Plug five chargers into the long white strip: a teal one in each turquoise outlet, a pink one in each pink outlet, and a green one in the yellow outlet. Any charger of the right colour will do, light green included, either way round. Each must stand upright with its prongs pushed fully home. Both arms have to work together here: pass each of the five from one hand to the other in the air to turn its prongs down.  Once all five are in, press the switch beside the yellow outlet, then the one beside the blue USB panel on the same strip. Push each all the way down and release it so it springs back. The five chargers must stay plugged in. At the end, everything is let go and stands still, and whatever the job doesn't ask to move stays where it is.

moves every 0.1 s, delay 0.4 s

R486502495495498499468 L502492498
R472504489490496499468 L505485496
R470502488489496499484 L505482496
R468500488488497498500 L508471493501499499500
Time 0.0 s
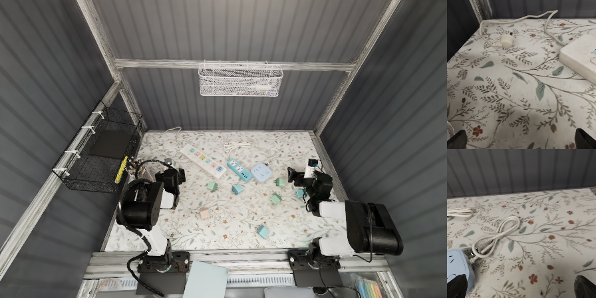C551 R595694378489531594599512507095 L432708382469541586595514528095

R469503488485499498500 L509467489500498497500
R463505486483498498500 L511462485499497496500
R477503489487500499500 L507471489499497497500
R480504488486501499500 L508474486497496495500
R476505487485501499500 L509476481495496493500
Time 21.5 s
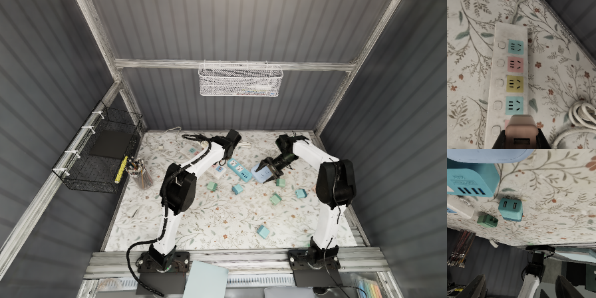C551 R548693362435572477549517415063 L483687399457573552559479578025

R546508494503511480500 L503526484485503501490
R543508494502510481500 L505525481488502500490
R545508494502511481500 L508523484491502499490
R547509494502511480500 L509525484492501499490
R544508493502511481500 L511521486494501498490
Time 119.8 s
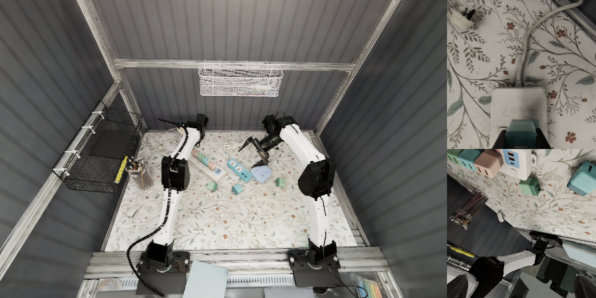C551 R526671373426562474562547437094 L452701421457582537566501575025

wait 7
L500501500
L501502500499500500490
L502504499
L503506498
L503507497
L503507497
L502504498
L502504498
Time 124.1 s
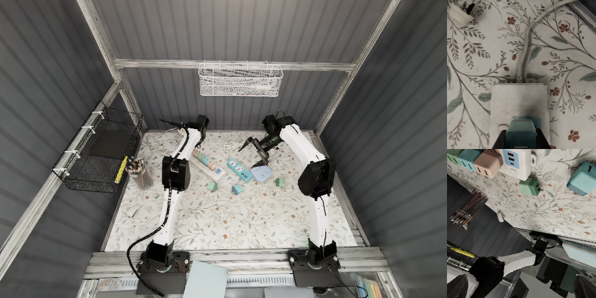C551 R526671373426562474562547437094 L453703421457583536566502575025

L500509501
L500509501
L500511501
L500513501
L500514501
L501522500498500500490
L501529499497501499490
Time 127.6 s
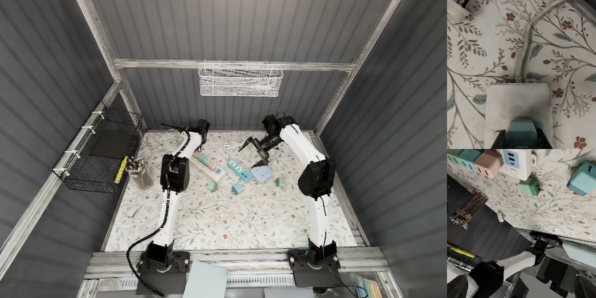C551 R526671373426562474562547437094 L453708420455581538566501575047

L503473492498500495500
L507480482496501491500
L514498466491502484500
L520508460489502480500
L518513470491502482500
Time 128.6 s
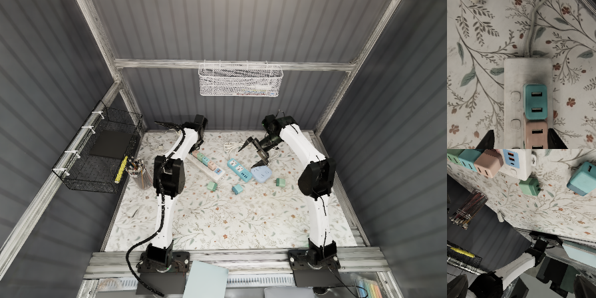C551 R526671373426562474562547437094 L457697409470589535566494575047

L513509491498501488460
L512510492498501489473
L511510492497501490495
L510509493497501491500
L510508493498500491500
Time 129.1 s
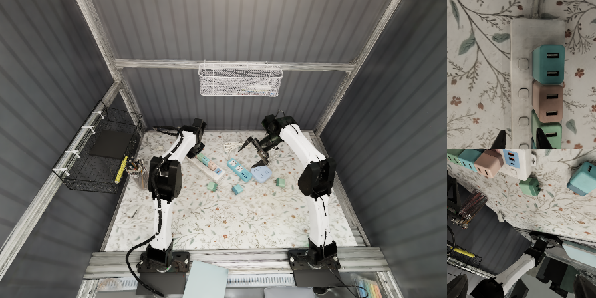C551 R526671373426562474562547437094 L462699401483594529566489574005

L509509492497500492500
L507508495498500493500
L506508498498500494500
L504509499498500495500
L503508499498500496500
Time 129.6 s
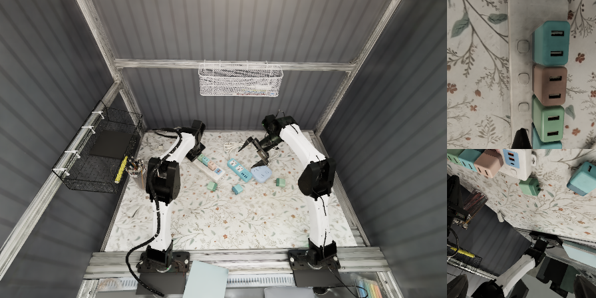C551 R526671373426562474562547437094 L465700398490596527566486574000

L503508500498500497500
L502508500498500497500
L501508500499500497500
L500508500
L499507500
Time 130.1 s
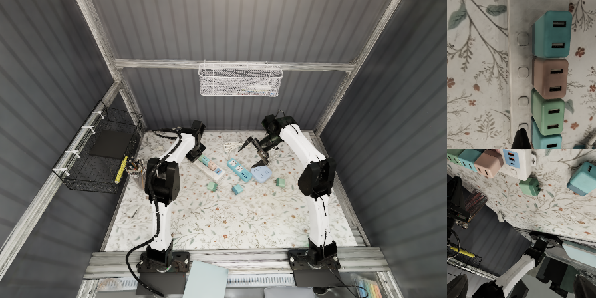C551 R526671373426562474562547437094 L466700397492596527566484574000

L499503501
hold
hold
hold
L499502499
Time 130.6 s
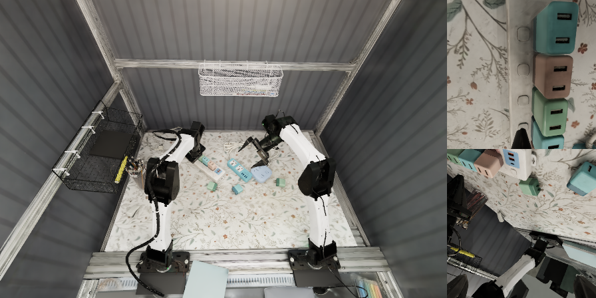C551 R526671373426562474562547437094 L466701397495596527565483574000

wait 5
L501509502499500501500
L502515504
L502520506498499502500
L502524506498499502500
L502525504498499502500
L503519504
L503516504
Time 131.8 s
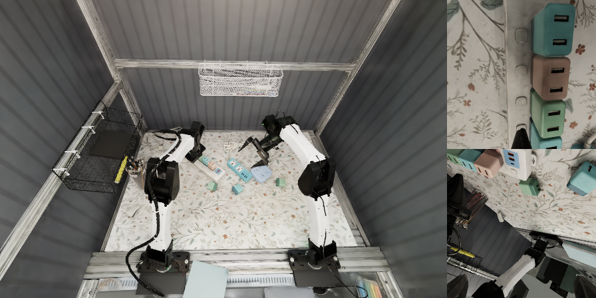C551 R526671373426562474562547437094 L466702398495596527565482574000

L502517503
L502519502
L502520501498500502500
L502516501498500502500
L501513501
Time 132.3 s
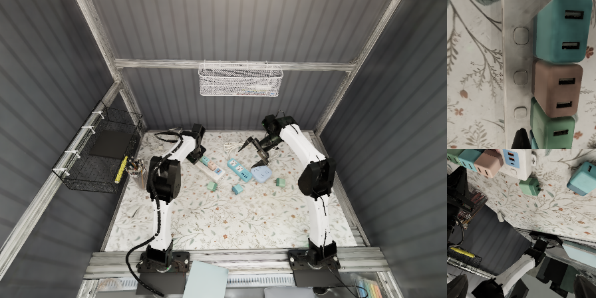C551 R526671373426562474562547437094 L467707399495596527564482575000

L501511500
L501509500
L501509500
L500508500
L501505500
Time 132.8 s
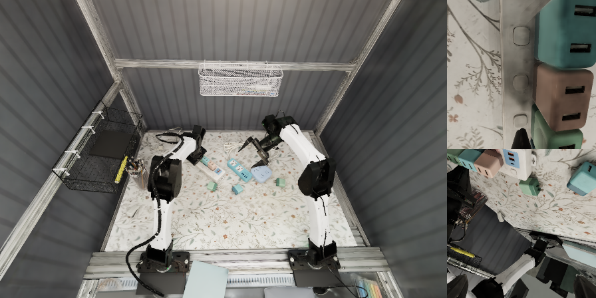C551 R526671373426562474562547437094 L467710400495596526564483575000

hold
L502498501
L502498501
L501498501
L501498501
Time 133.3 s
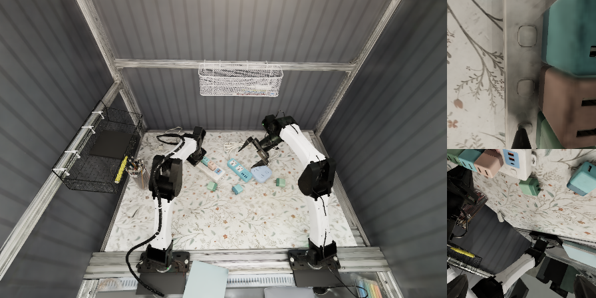C551 R526671373426562474562547437094 L466713399493597525564485576000

L500498501
L500498501
L500498501
L501498501
L501498501
L500498501
L500498501
L500498501
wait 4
L502504499
L504508500502501500500
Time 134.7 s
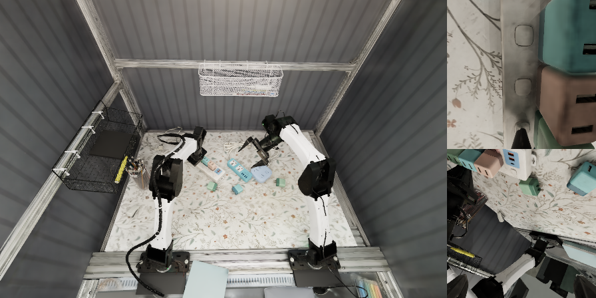C551 R526671373426562474562547437094 L467712400493597525564485575000

L503512496500501500500
L502516492498500500500
L500516490496500501500
L499515490496500501500
L499516490495500501500
L498518488494500501500
L498520487493500501500
L498522485493500501500
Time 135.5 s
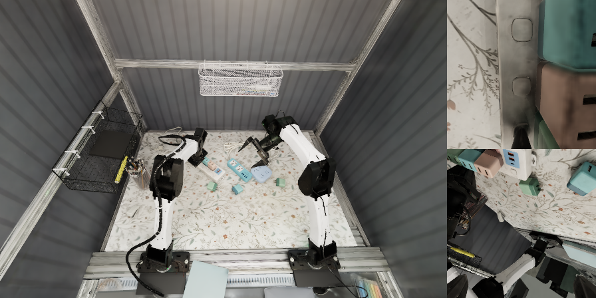C551 R526671373426562474562547437094 L468714399494596526564484575000

L498522486493500501500
L498522486493500501500
L498521486493500501500
L498521486493500501500
L498521486493500501500
L498520486493500501500
L498520486493500501500
L498520486493500501500
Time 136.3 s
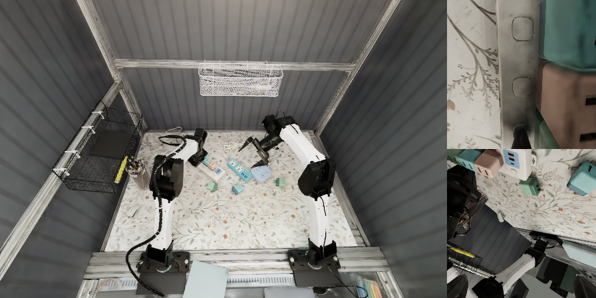C551 R526671373426562474562547437094 L468715399494596526564484575000

L499505493497500500500
L500491501501500500500
L498484497
L496477493
L507475483
L518474473
L522474473
L528477473
L528482475503498499500
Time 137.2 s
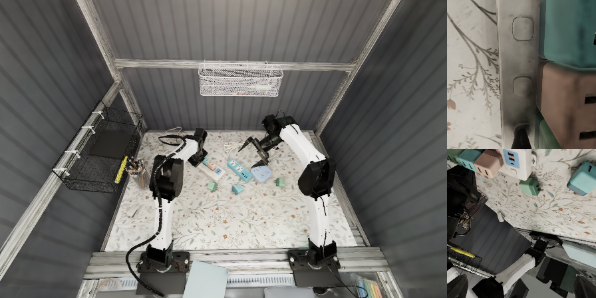C551 R526671373426562474562547437094 L468714398494597525564485575000

L525487474502497500500
L523487478503497500500
L519485484504497499500
L513484488504496499500
L510484491504497499500
